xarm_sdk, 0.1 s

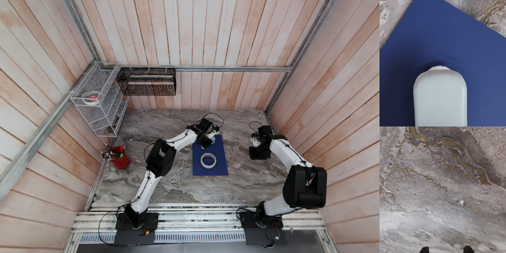R 302 -328 84, 17 0 -99, 0 -100 0, 30. L 434 -77 38, 27 -43 -86, -84 -55 1, 27. Camera -115 51 892, 63 -1 -78, -1 -100 0
right.set_servo_cartesian([301.9, -328.1, 84.4, -179.9, -9.6, -0.2])
right.set_gripper_position(268)
left.set_servo_cartesian([433.7, -77.4, 38.0, 179.5, -30.5, -56.6])
left.set_gripper_position(248)

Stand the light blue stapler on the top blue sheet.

right.set_gripper_position(278)
left.set_servo_cartesian([436.1, -74.0, 32.5, 179.4, -30.4, -55.1])
left.set_gripper_position(0)
